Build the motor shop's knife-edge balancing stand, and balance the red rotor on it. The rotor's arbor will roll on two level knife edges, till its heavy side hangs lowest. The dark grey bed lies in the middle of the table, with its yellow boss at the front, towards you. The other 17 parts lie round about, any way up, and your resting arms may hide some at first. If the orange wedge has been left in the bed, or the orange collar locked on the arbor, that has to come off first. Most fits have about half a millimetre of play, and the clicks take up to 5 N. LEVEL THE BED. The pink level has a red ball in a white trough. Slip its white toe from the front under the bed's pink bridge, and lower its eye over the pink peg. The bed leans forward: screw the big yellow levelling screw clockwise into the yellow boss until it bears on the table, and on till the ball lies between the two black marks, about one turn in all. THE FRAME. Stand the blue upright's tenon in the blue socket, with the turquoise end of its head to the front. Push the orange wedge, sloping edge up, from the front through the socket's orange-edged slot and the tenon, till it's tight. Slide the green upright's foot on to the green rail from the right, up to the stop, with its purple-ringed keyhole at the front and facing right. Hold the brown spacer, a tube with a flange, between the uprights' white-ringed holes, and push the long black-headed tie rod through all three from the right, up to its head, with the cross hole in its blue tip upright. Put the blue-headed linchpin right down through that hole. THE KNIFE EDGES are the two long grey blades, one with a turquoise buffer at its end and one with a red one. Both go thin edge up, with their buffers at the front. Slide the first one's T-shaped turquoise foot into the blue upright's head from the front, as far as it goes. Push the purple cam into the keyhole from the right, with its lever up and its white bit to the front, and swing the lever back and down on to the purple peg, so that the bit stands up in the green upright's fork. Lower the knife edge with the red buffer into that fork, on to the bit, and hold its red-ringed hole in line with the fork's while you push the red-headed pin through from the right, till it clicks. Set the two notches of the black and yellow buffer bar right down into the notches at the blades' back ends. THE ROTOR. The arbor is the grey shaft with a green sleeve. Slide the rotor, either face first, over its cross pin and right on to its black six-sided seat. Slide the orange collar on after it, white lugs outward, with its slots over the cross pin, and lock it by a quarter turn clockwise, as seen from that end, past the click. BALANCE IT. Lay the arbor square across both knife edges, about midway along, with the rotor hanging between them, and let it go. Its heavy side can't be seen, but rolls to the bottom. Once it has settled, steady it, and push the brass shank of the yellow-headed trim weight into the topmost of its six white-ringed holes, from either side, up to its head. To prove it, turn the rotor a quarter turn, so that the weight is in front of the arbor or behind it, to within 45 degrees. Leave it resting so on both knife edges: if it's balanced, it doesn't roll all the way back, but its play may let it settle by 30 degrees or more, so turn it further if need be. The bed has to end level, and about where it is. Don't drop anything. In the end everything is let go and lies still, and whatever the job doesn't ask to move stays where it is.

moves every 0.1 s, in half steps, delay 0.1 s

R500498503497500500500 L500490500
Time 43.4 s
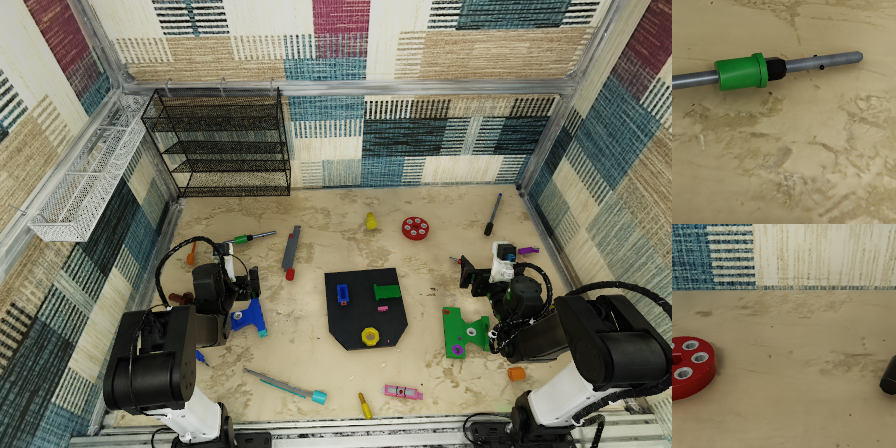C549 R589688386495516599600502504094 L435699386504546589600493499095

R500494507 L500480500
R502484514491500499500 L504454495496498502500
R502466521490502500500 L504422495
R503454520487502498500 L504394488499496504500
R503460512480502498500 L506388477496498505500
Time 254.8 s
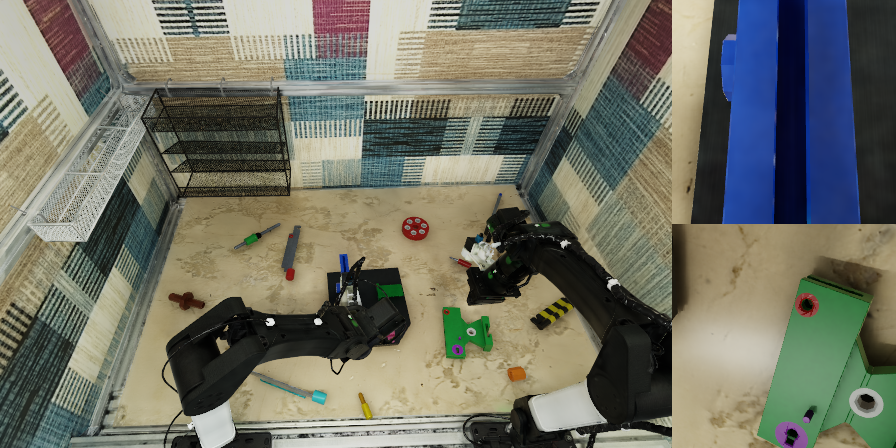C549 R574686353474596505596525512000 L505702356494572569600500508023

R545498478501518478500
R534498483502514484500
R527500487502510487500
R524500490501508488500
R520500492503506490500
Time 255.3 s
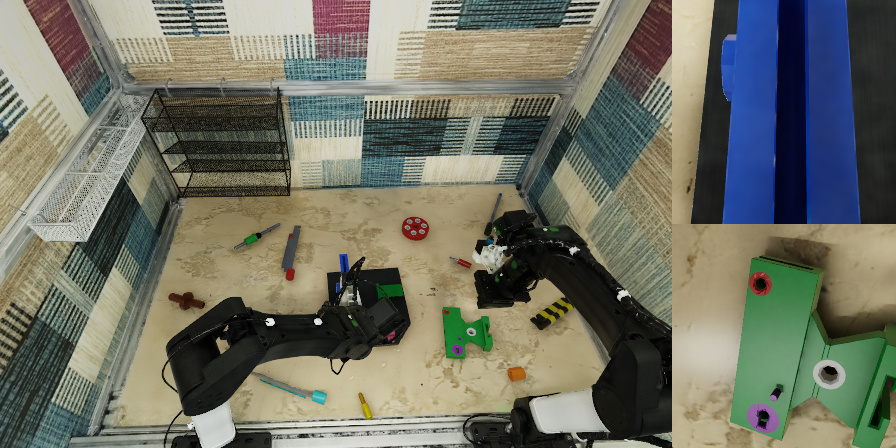C549 R578685350481598507598519506000 L505702356494572569600500508023

R520500492503506490500
R519500494503506490500
R515500496503504492500
R511500498
R506500499
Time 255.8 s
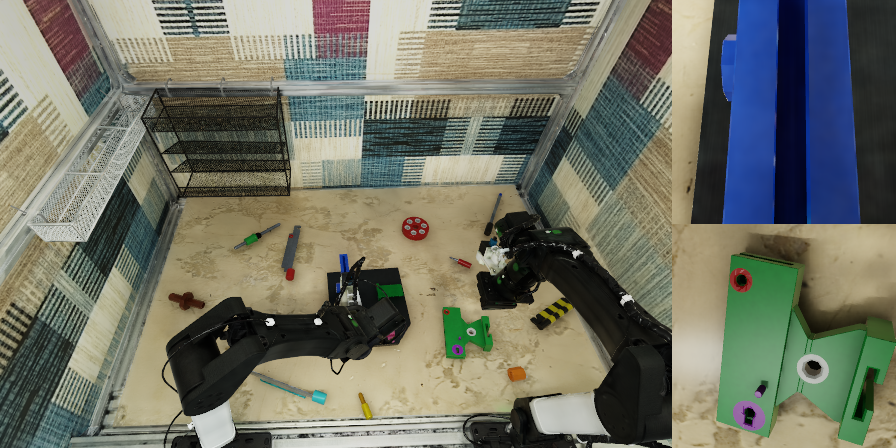C549 R580685349485598508599515504000 L505702356494572569600500508023

hold
hold
hold
hold
R496508505501502498540
R493514510501504496540
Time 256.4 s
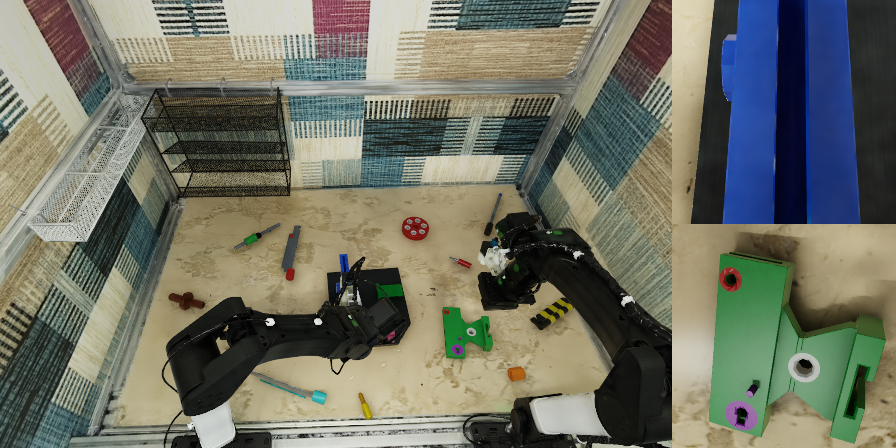C549 R580685349486599508599514503007 L505702356494572569600500508023

R490524517504506491540
R484530526507508490539
R479544536512512487531
R474552546516518484512
R471554551519520484500
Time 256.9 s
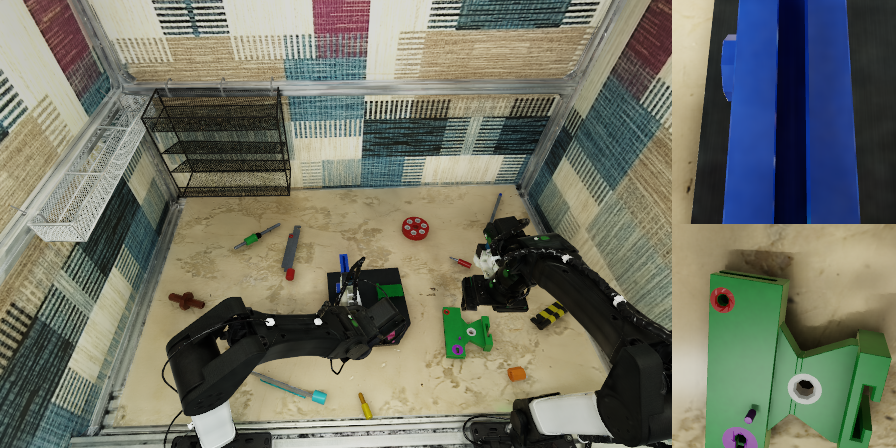C549 R578690351492599511600508499077 L505702356494572569600500508023

R470550552522522484500
R470546548522520486500
R471542541523518489500
R477534532517514493500
R485526528514510495500
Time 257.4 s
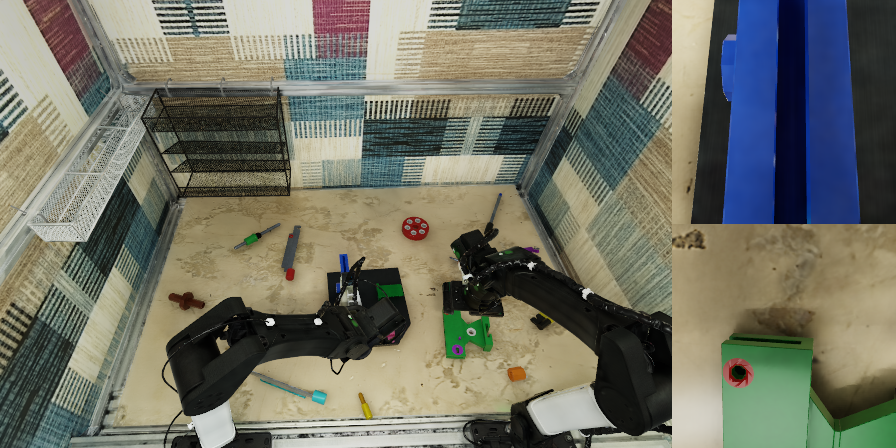C549 R573700355502598520600500491077 L505702356494572569600500508023

R488520526512506497500
R489520522510502497500
R490522517507500497500
R490524517
R492526519
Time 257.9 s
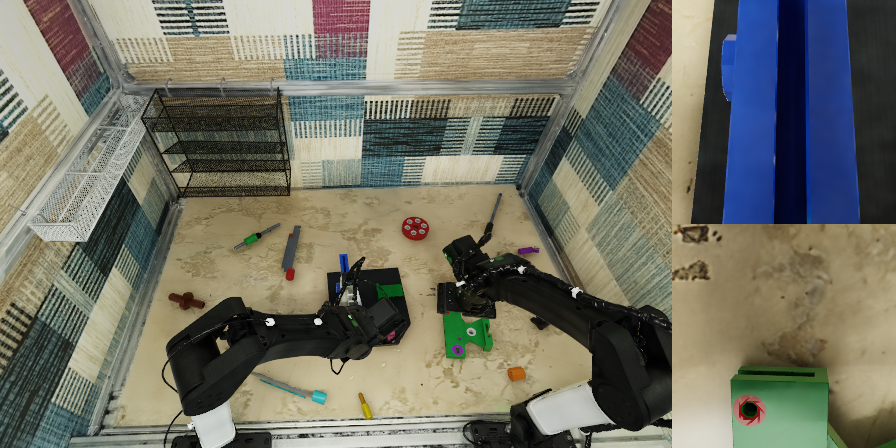C549 R571703358504597525599499488077 L505702356494572569600500508023

R492526521
R493530520
R496532519
R497534518
R499534519
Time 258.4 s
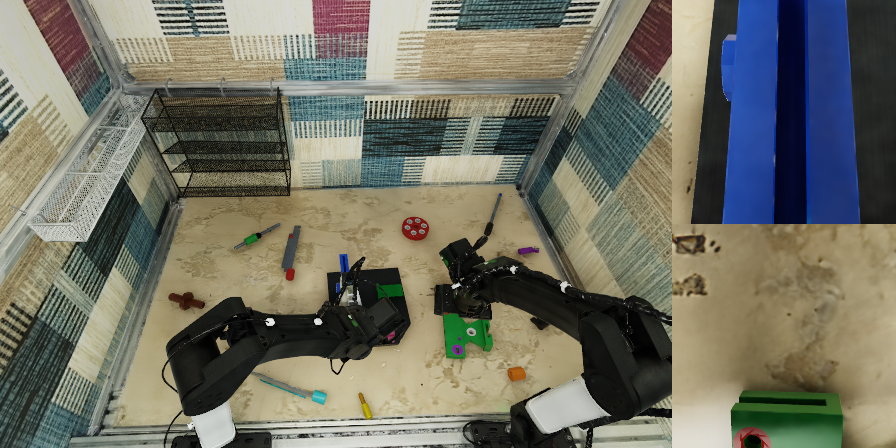C549 R571707359504597525599499487077 L505702356494572569600500508023

R497532518
R499532514
R499528514
R500526517
R501524516
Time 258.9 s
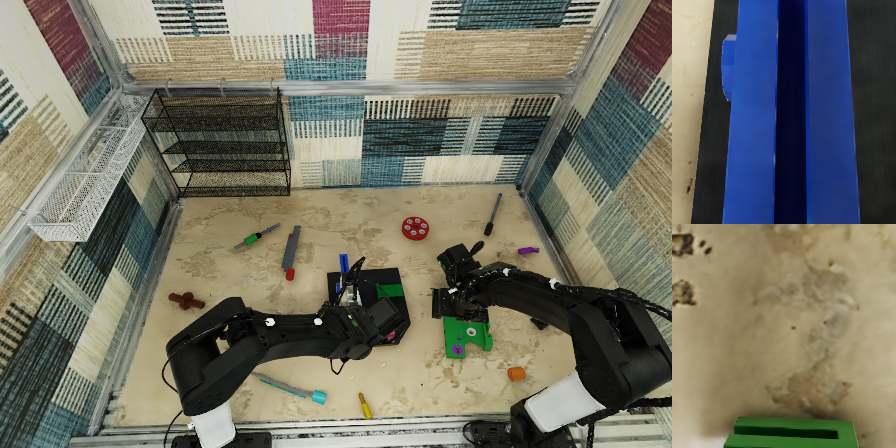C549 R571712360504597525599499487077 L505702356494572569600500508023

R502522514501498498500
R503520510
R500518510
R500516507
R500514507
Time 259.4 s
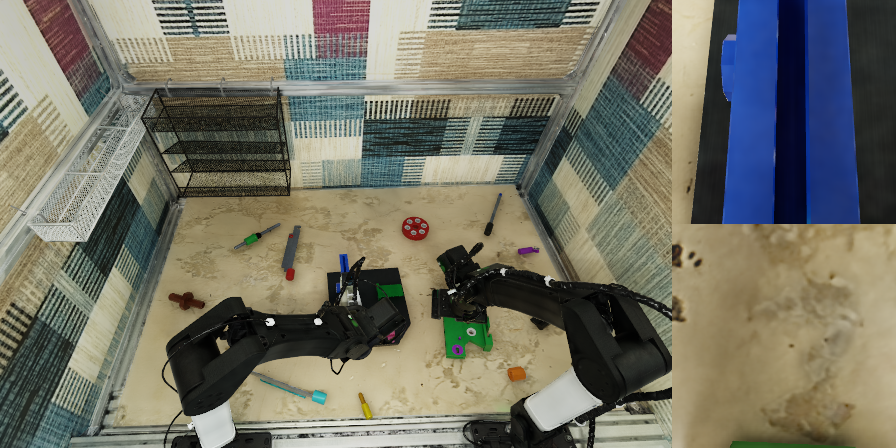C549 R571714361504597525599499487077 L505702356494572569600500508023

R501514506
R501514506
R501512506
R501512506
R500510507
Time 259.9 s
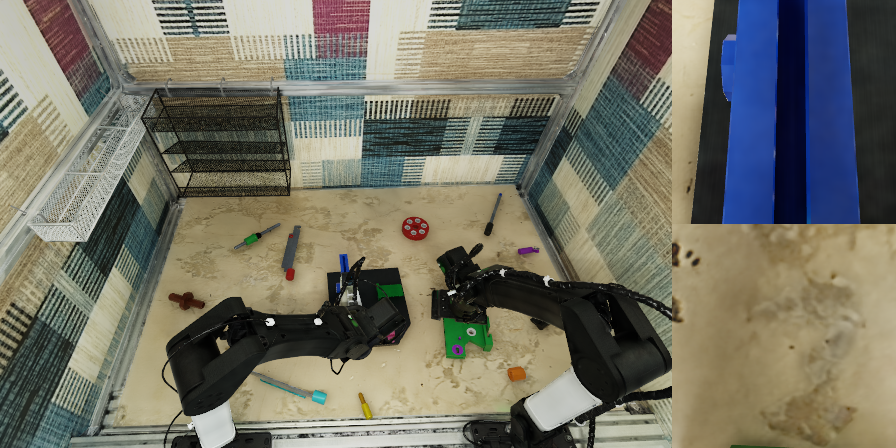C549 R571715360504597525599499487077 L505702356494572569600500508023

R500510507
R501508506
R501504506
hold
hold
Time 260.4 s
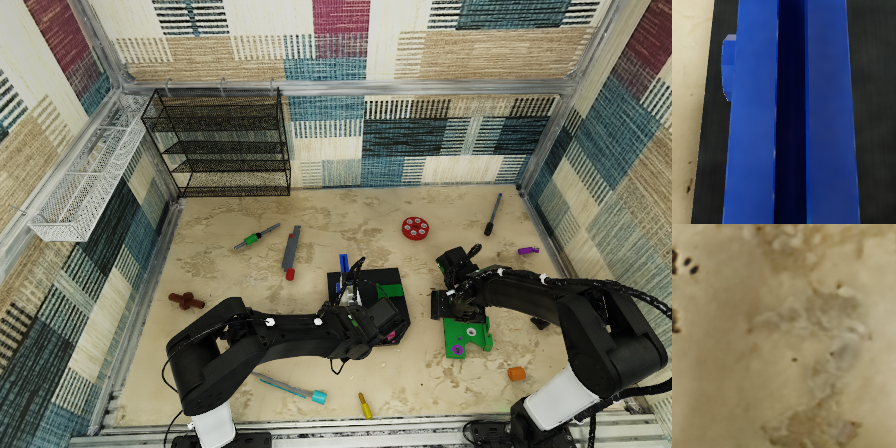C549 R571716361504597525599499488077 L505702356494572569600500508023

hold
hold
hold
R501500498498500499460
R501500498498500499460
R501500498498500499469
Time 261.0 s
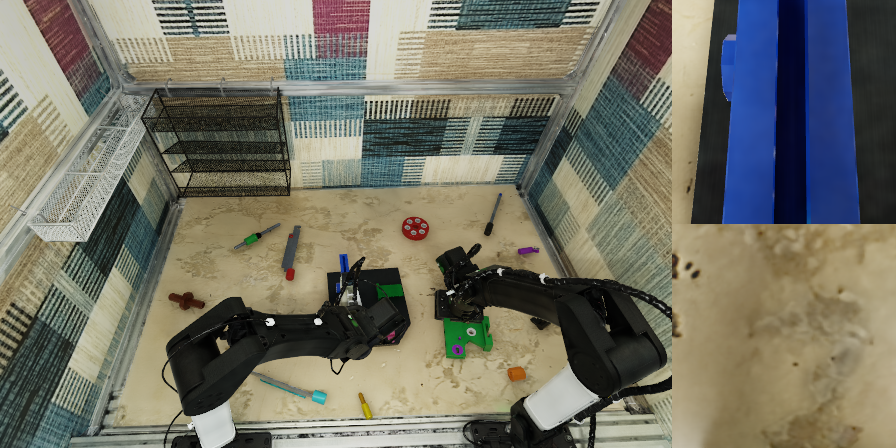C549 R571716362505597526599498489051 L505702356494572569600500508023

R498500499497502500484
R498500499497502500484
R500500497497502500484
hold
hold
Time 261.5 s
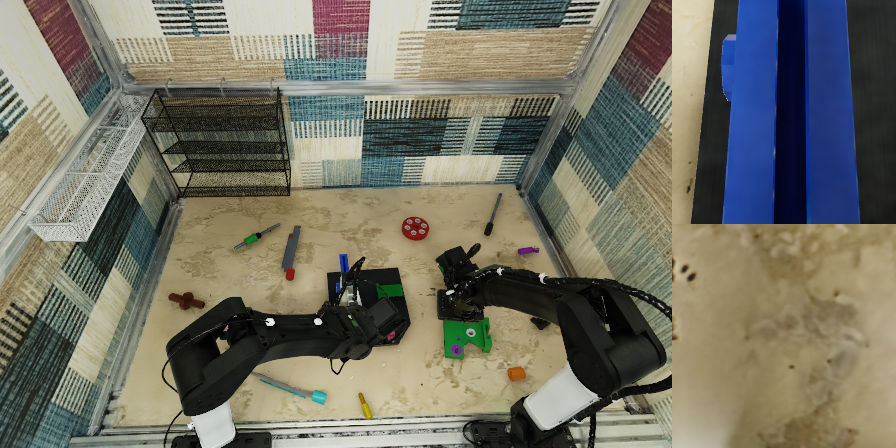C549 R571716362505597525599498489044 L505702356494572569600500508023

hold
hold
hold
hold
R498494499 L500494490501498496500
R498488499 L498486482500498490500
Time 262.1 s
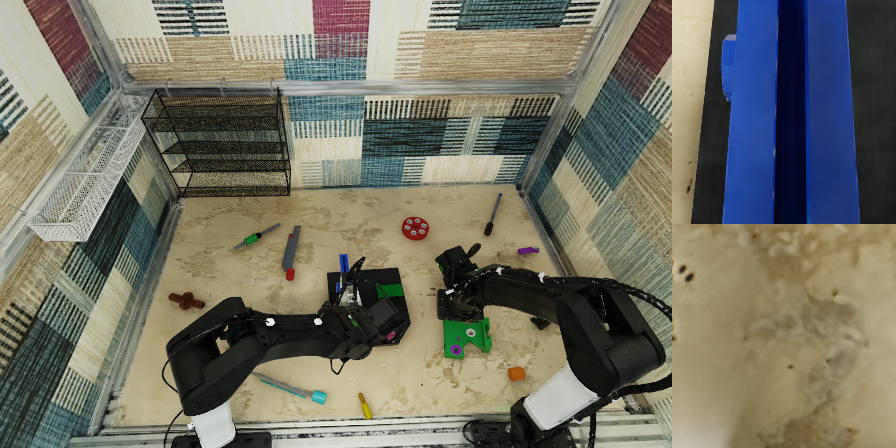C549 R571716362505597525599498488044 L505702356494572569600500508023

R494472501500500503490 L495472459500494473500
R490456507503500507490 L494452439500492458500
R472438529509506519490 L494440427499488443500
R459424547514512532490 L495440422495484435500
R443408565518518547490 L495454422490484431500
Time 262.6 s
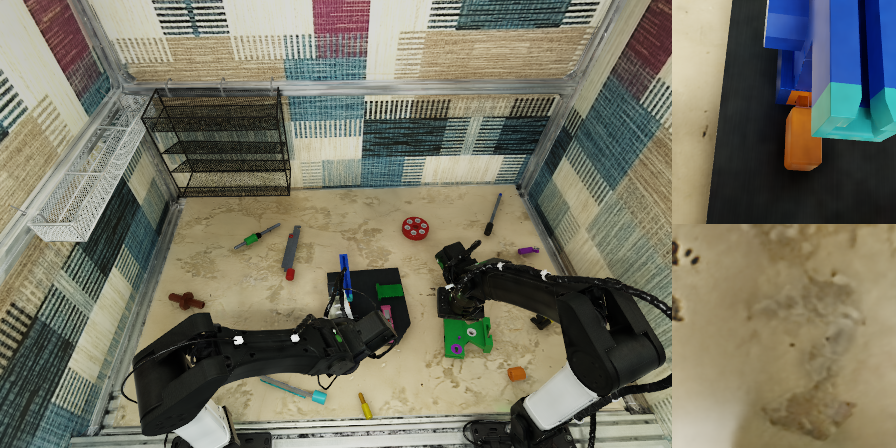C549 R570713361503598521599500486044 L502697346505572569598482512023

R433400575519522556490 L496462423487486429500
R425388579519522563490 L521464446489488426500
R420382580519520566490 L550458472492490423500
R419374585523518571490 L588454512497490422500
R418368589525514575490 L611452538500490421500
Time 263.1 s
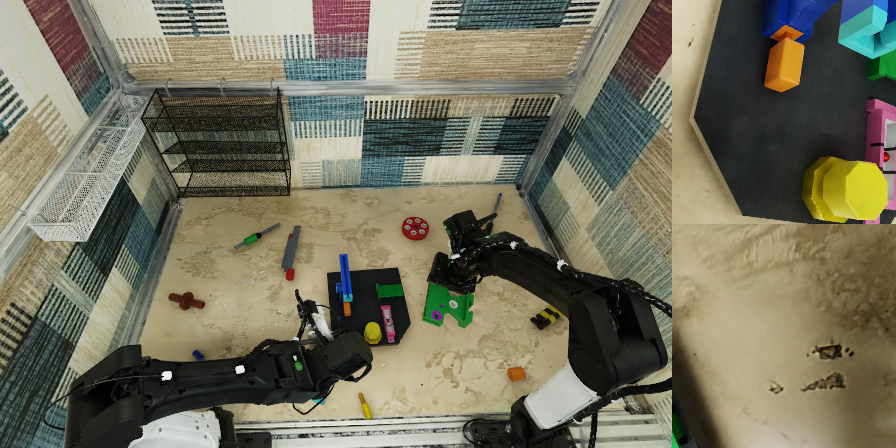C549 R560697375478593531591531472044 L502692336528568567581446522023

R422374591528510577490 L612458556505490427500
R423378600533506578490 L605462566505490435500
R431394593534500576490 L588460563508492444500
R434404588535496575490 L575456557508494451500
R441402578536492573490 L562452544509496460500
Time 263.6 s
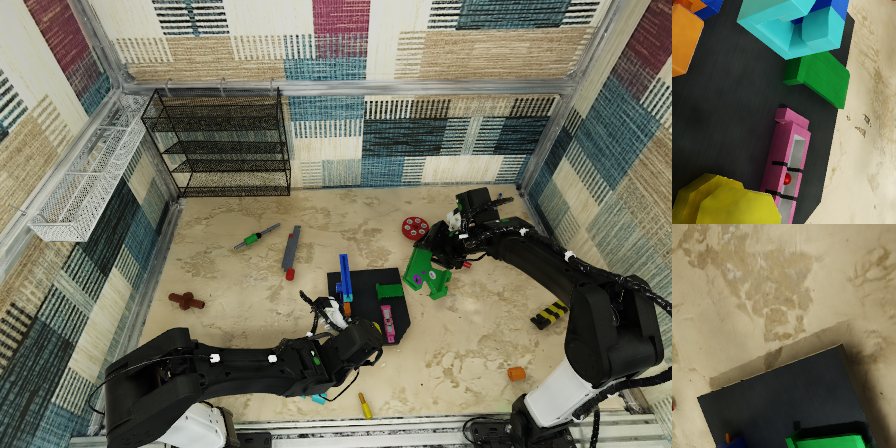C549 R551683389448575542568565466044 L516694344540559570561426528023

R445398569538488574490 L552450537509498464500
R454398553537480571490 L545450527508500471500
R461396541539476570490 L536454521508500476500
R468394524540468568490 L533456516507500480500
R475390507542462565490 L529458514506502482500
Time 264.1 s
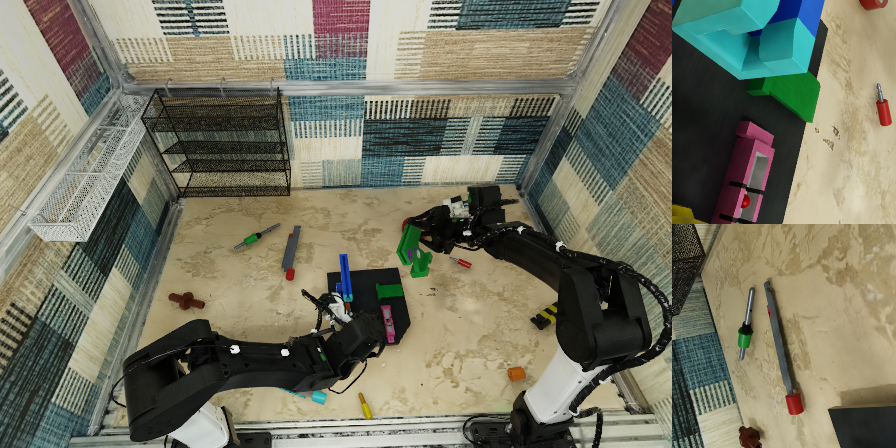C549 R545676400425546547537589473043 L520694348543554572553420528023

R485394489546456560490 L528458513506502482500
R496400475547452554490 L528458513507502483500
R505422462551452542490 L527458514506502485500
R513444455551452532490 L522464511505502486500
R515490449546458521490 L514476508504502491500
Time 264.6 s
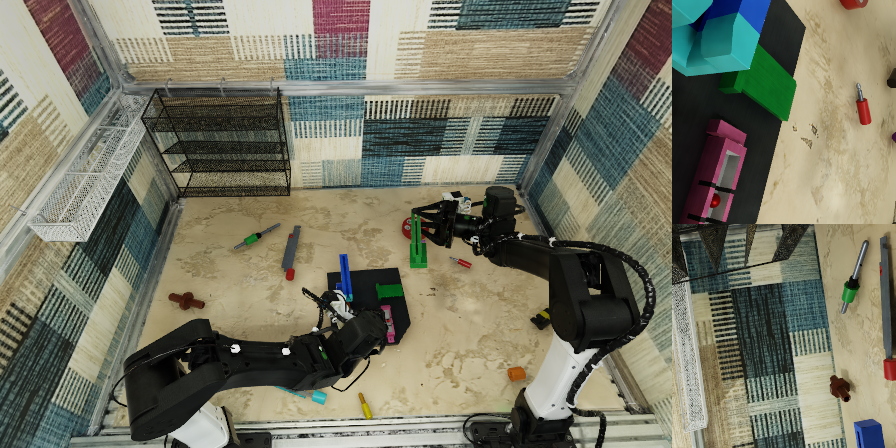C549 R546669401408514536509599487043 L522691349546551573549417527023

R513528448541464515490 L506492502
R510564445530470509490
R507580446521476505490
R503556455520484502490 L498504499
R501530464523488502490 L497504498
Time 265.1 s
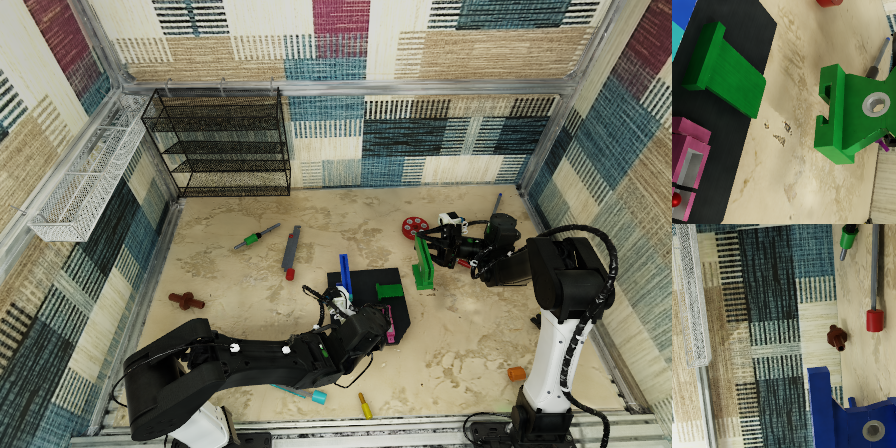C549 R549685394403503522501599489043 L524688350549548573546415525023

R498502479526492502490 L496504499
R496492485527494500490 L497504498
R492490487523494499490 L498504499
R489494487520496500490 L498504499
R485496487520494500490 L498504499
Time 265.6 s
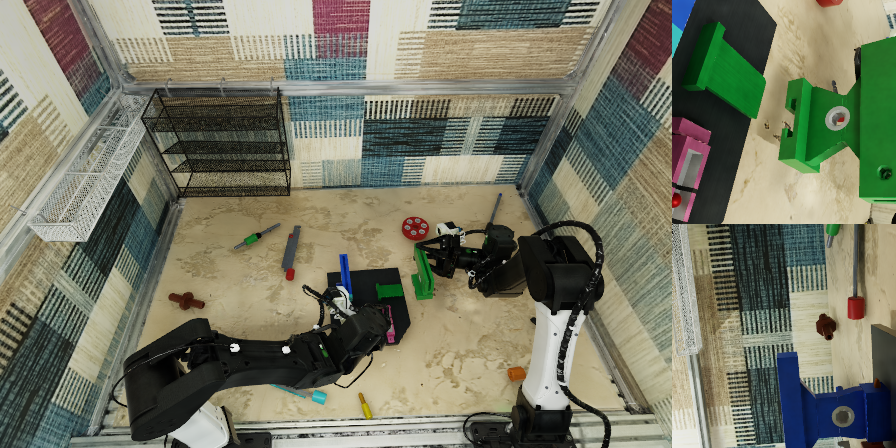C549 R549690392402502520500600491043 L524688350549548573547415525023

R485496487517496500490 L497504500
R487490488517496500490 L498504499
R485484487517496500490 L498504499
R485484489517496500490 L498504499
R487484491517496500490 L498504499
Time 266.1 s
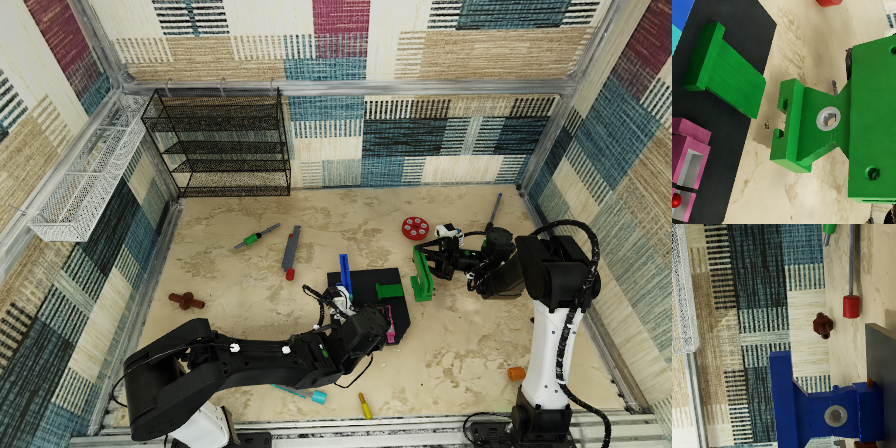C549 R549692391402502520500600491043 L524688350549548573547415525023

R490484490517496500490 L498504499
R491486491517496500490 L498504499
R491488491514498501490 L498504499
R495490494513498499490 L498504499
R497492498507498500490 L497502500
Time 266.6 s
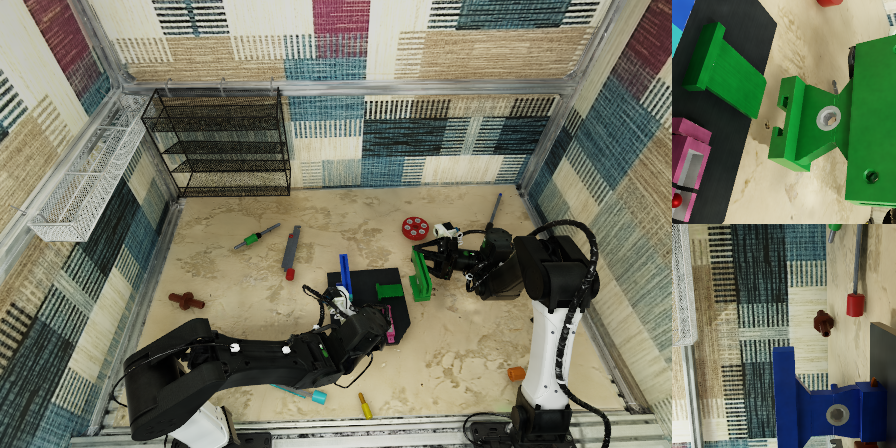C549 R547691390402501519500600496043 L524688350549548573547415525023

R500494500
R500496500
hold
hold
hold
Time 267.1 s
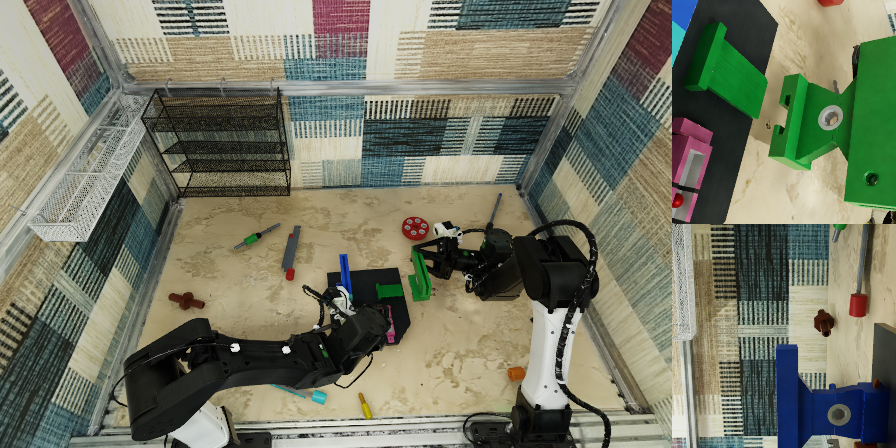C549 R547690390402501518500600499043 L524688350548548573547415525023

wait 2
R500502500502498501490
R500504500505498504490
R496506499506496505490
R492504501509496504490
R487494501509498504490
R482488502509502504490
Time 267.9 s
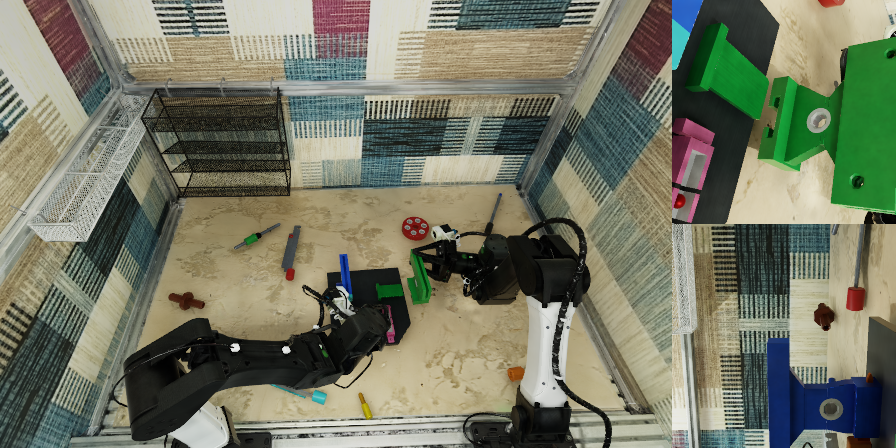C549 R546692389401499516498600499043 L524689350548548573547415525023

R483488503506504502490
R486492505503504502490
R490496507502508501490
R495496511502508501490
R497498510502508501490
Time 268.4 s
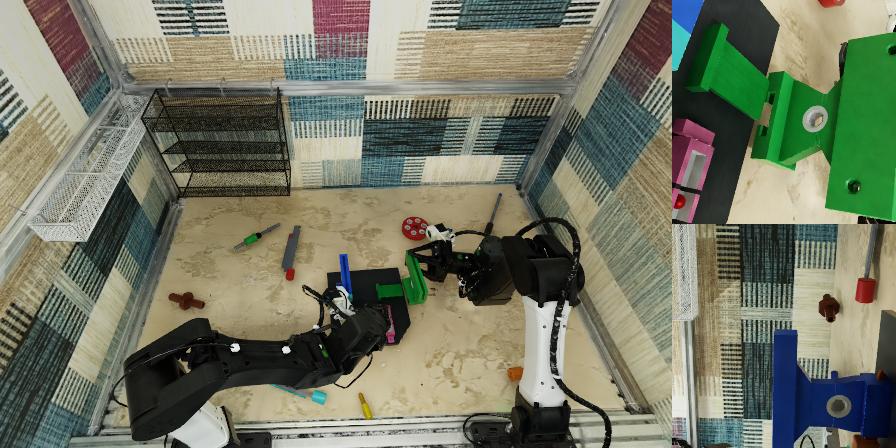C549 R543691388401497513498600502043 L524689350548548573547415525023

R500498510502508501490
R500498510502508501490
R500498510502508501490
R500498510500508500490
R500498507500508500490
R499500504
